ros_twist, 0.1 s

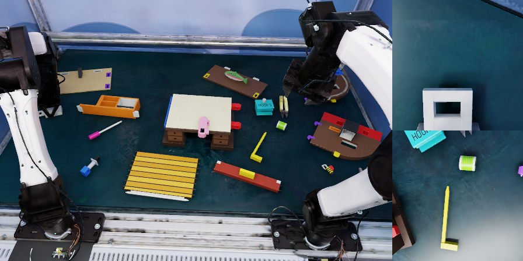R 263 -264 211, 36 2 -93, -39 -91 -17, 43. L 390 478 14, -10 24 -97, 93 36 0, 34. Camera -296 -34 686, 67 3 -74, 4 -100 0

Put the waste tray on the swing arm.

right_twist: {linear: {x: 0.034, y: 0.046, z: 0.005}, angular: {x: 0.31, y: 0.01, z: 0.17}}
right_gripper: {position: 0.054}
left_twist: {linear: {x: 0.053, y: -0.036, z: 0.123}, angular: {x: 0.14, y: -0.14, z: -0.15}}
left_gripper: {position: 0.000}
